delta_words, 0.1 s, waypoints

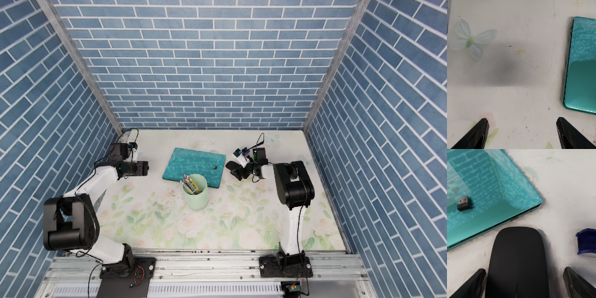R 78 867 591, -60 64 48, 62 -1 78, 84. L -399 773 520, -1 82 57, 100 0 1, 73. Camera 886, 0 77 64, 100 -1 0

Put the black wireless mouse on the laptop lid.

R left 4 down 6 near 1 tipright 1 open 1 L down 1 near 1 ccw 1 open 1
